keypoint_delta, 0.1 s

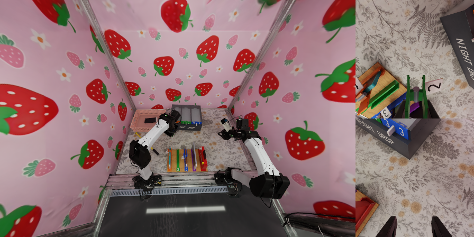R 351 689 419, -34 76 55, 85 0 52, 45. L -45 708 424, 5 98 20, 58 -19 79, 23. Camera 893, 0 77 63, 100 0 0

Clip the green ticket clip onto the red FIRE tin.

R500500500496500497503500502 L530493471507499499508498518
